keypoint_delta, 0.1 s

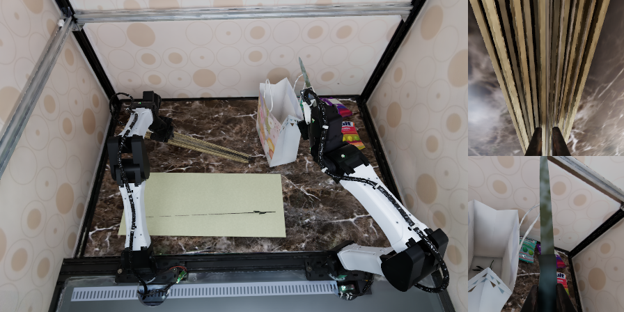R 240 631 558, 13 29 95, 89 -46 2, 17. L -269 959 703, 23 94 25, 30 -31 90, 9. Camera 985, 0 85 53, 100 0 0

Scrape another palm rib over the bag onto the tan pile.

R500500500515492500485508500 L500490498503498505501501497
